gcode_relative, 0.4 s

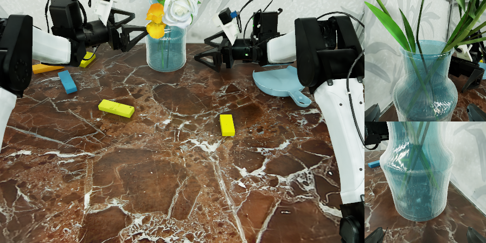R 606 -111 59, 36 91 -20, 93 -38 -3, 96. L 606 75 145, 43 -90 -1, -90 -43 2, 96. Camera -187 -5 562, 71 -4 -71, -5 -100 0

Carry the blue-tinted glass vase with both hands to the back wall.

T1 G91 G1 X1.2 Y-2.2 Z0.6 A0.0 B0.1 C-0.3 S96.6
T2 G91 G1 X0.1 Y7.3 Z-10.1 A0.3 B1.8 C0.9 S96.3
